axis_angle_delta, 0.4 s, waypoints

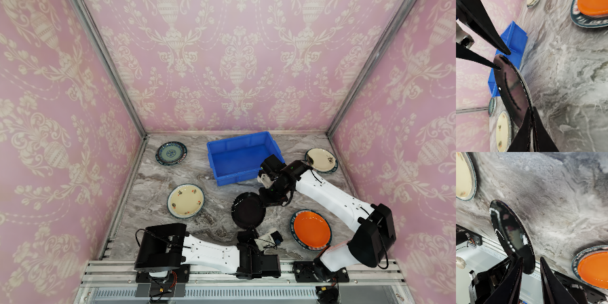R 212 -91 148, -5 30 -95, 25 -92 -30, 27. L 136 -42 103, 85 -19 -48, -52 -42 -75, 4. Camera -115 51 893, 63 0 -78, 0 -100 0

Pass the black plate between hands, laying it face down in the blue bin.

right position: 0.2 -2.8 3.4; rotation: 0.33 0.09 -0.94 5.2; gripper: 3.8
left position: 0.3 0.0 0.7; rotation: -0.85 0.39 0.35 2.5; gripper: 0.0
